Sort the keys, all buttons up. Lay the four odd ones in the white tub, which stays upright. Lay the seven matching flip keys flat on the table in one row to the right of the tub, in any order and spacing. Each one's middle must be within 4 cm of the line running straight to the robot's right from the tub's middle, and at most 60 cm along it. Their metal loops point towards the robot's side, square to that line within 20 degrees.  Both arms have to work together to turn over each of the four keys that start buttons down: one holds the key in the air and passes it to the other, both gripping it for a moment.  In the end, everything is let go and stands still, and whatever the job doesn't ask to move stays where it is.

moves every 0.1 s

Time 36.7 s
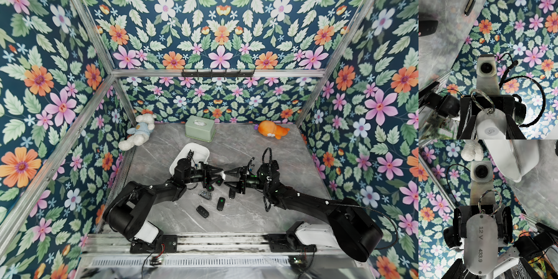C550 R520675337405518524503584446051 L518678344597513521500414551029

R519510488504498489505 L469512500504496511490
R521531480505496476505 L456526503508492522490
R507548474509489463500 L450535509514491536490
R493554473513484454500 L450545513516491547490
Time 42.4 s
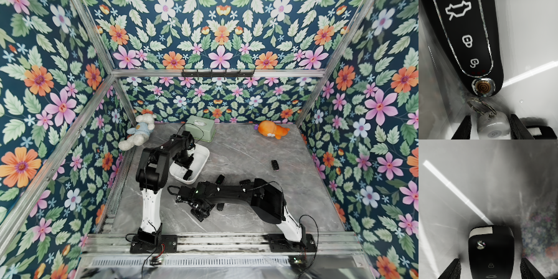C550 R496721311501600500566499575056 L468721376500600501589500454040

L499497496
L499497497
R500500500500500500460 L499497497
R500500500500500500460 L499497497
R500500500499500500478 L499497497
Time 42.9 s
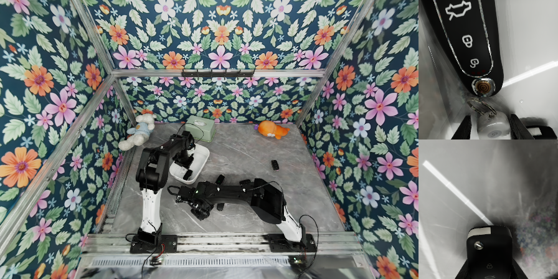C550 R496721311502600500566499575033 L468721376500600501589500454040

R500499500499500500484 L499497497
R500493500499500500484 L499497497
R500486500499500500484 L499497496
R505467502499500499490 L499497497
R508448504499501498490 L499497497
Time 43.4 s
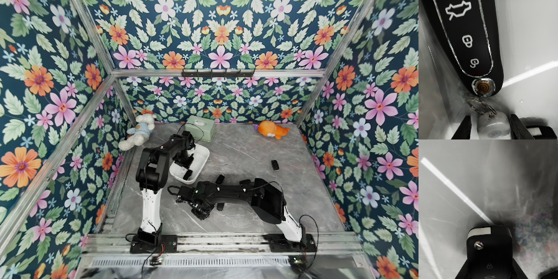C550 R497719311504600499566498575033 L468721376500600501589500454040

R519448524500508501490 L499497496
R531455542501514504490 L499497496
R547467557501519504490 L499489497
R554477562501522503490 L499481496
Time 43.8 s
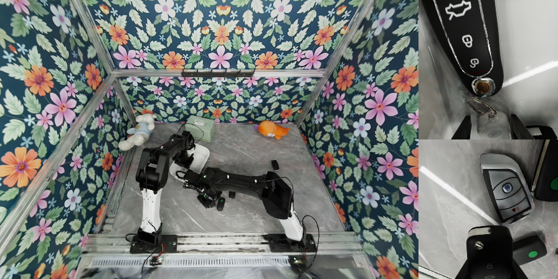C550 R507710324504600499576498565033 L468721375500600500589500454040

R553483558501522502490 L498457491496499501500
R550486555501521503490 L498434490496498501500
R548485555502521504490 L513420489501494500500
R547484555503521504490 L527418481505491499500
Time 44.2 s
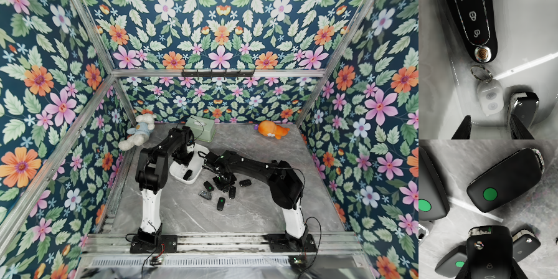C550 R525711342506600496590496543033 L468709373498600494590499456040

R548483557503521504490 L545437463506489499515
R548483557503521504490 L561456454507488498515
R546483559504520504490 L566473446506488497508
R545484560504519504490 L563484443504486498500
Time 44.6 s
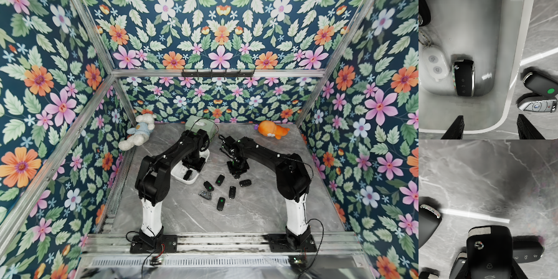C550 R542709360503600498598497518033 L486700357497600495592501460055

R542496559503517503490 L561486447505486497500
R541508557502516502490 L563484450506486496500
R526522537502509502490 L566482451508487494500
R511530521502504502490 L568482452508487493500
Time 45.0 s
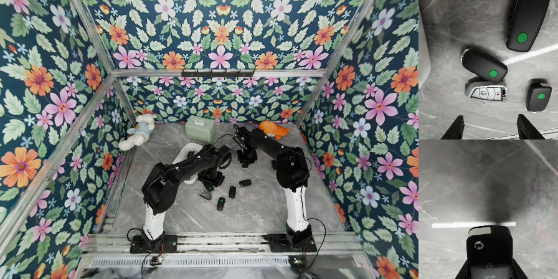C550 R555714376502600498600498499033 L506702338494600495593504464055

R501526506502499502490 L559497460507489492500
R497521501500498501490 L550512469506491492500
R497511501 L529519484504493494500
R496503504501498502490 L513521494502494497500
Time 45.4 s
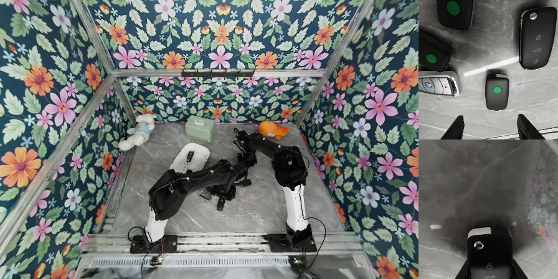C550 R556721376503600497600497499033 L517707326496600498594503467055

R497499503502498502490 L508510501502496497500
R497499503502498502490 L509498503503497496500
R497499503502498502490 L510492504503498495500
R497499503502498502490 L508491503503498496500
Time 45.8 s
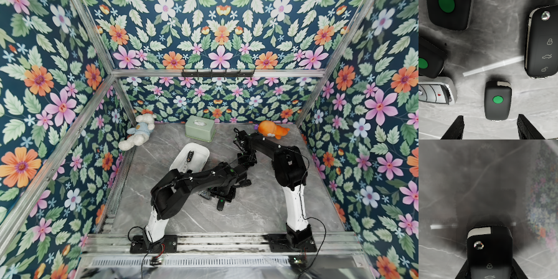C550 R556721376503600497600497499033 L518711326496600498595504469055

R497499502501498502524 L507491502502498496500
R498499502501498502524 L507491502502498496500
R498499502501499501518 L506491502502498496500
R499497500 L505491501502499497500
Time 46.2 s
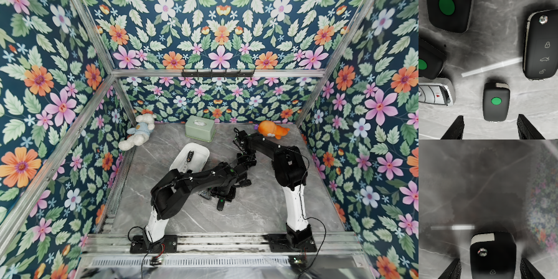C550 R555721377502600499600498500055 L518711327497600498595503470055

R500497499 L505491501502500497500
R500497499 L504491502502500497500
R500497499 L504492502
R500497499 L503493501
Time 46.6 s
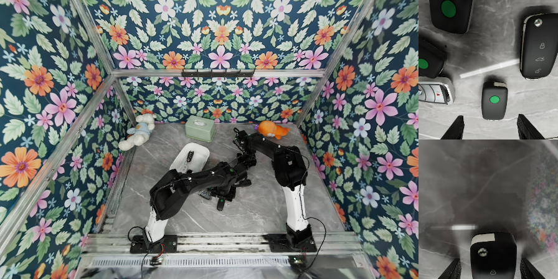C550 R555721377502600499600498500055 L519709327498600500596501471055

R500497499 L502496501
R500497500 L501499500
R500497500
R500497501
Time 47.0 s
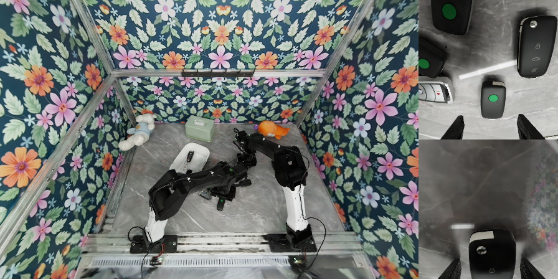C550 R555721376502600498600498500055 L519709327499600500596501471055

R499497502
R499497502
R499498502
R499498503
R499498503
R499498502
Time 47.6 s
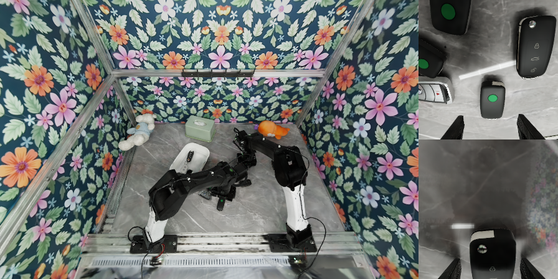C550 R555721376502600498600498501055 L519709327499600500596501471055

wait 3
L502507500499502501500
L503514500499504501500
L506526502500504500500
L507538503500504499500
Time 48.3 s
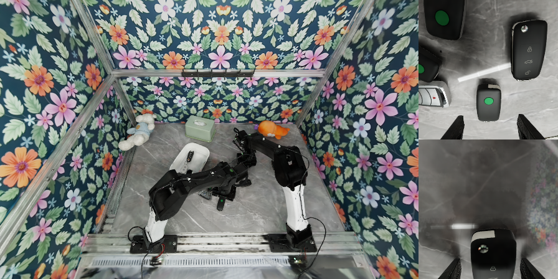C550 R555721376502600498600498501055 L520709328501600501595499470055

L501543499499503502500
L495541496497502504500
L495528496497502504500
L495519497498501503500
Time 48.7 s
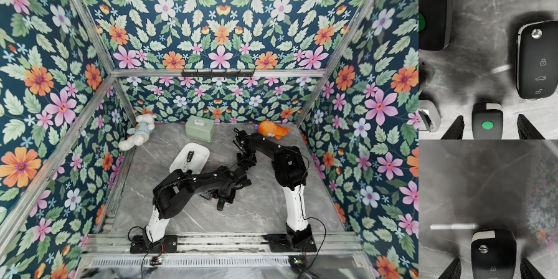C550 R555721377502600498600498501055 L521717328502600502595499468055

L495515497498501503500
L494515496497501504500
L493515496497501504500
L493515496497501504500
